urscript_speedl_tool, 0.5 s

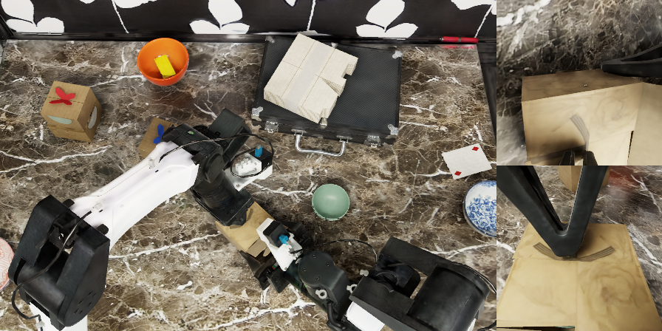R 8 917 248, -66 38 65, 70 0 71, 83. L -34 875 279, 32 93 -18, 66 -36 -66, 7. Camera 939, -2 92 40, 100 2 0

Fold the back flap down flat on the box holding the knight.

speedl(in_tool([0.003, 0.001, 0.001, 0.00, 0.01, -0.01]), a=5) # right
rq_move(0) # right
speedl(in_tool([-0.006, 0.006, 0.000, 0.00, 0.00, 0.00]), a=5) # left
rq_move(237) # left
